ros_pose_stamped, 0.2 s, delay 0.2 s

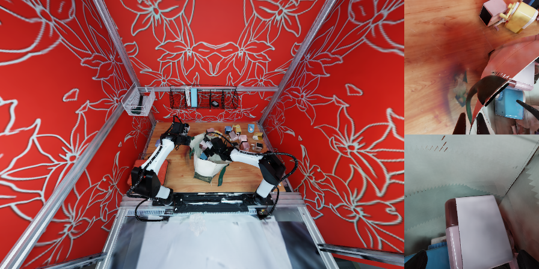R 352 29 118, 62 48 -62, 71 -69 18, 90. L 355 176 201, 51 -31 -80, -32 -93 16, 10. Camera -149 80 879, 64 -1 -77, -1 -100 1
right_pose: {position: {x: 0.3525, y: 0.0291, z: 0.1184}, orientation: {x: -0.812, y: -0.386, z: -0.427, w: 0.092}}
right_gripper: {position: 0.0904}
left_pose: {position: {x: 0.3551, y: 0.1763, z: 0.2007}, orientation: {x: 0.939, y: -0.133, z: 0.291, w: 0.125}}
left_gripper: {position: 0.0101}

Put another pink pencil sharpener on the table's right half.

right_pose: {position: {x: 0.3747, y: 0.0398, z: 0.1064}, orientation: {x: -0.809, y: -0.381, z: -0.438, w: 0.095}}
right_gripper: {position: 0.0910}
left_pose: {position: {x: 0.3551, y: 0.1803, z: 0.1988}, orientation: {x: 0.941, y: -0.134, z: 0.289, w: 0.114}}
left_gripper: {position: 0.0000}
